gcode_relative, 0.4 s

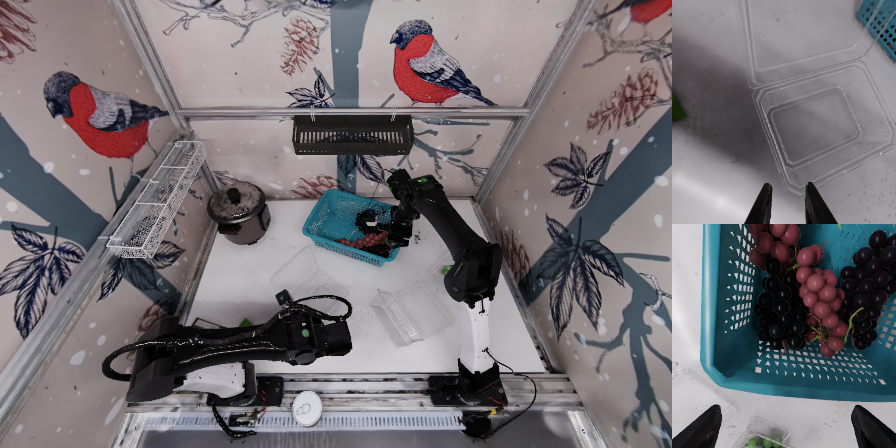R 421 -138 167, 14 9 -99, 97 -21 12, 84. L 151 148 126, 62 16 -77, 47 -86 20, 19. Camera -126 53 880, 64 0 -77, 0 -100 0

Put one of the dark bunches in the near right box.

T1 G91 G1 X10.6 Y29.8 Z-2.4 A-0.3 B-1.4 C3.8 S84.8
T2 G91 G1 X0.0 Y0.0 Z0.0 A0.0 B0.0 C0.0 S19.6
